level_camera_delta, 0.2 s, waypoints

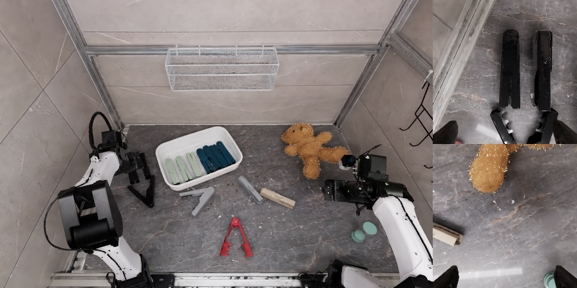R 418 712 375, 4 88 48, 100 0 -8, 91. L -368 762 506, -19 90 40, 91 1 42, 90. Camera 879, 0 77 64, 100 1 0

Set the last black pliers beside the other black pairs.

R500500500500500500500 L500495501502500500501
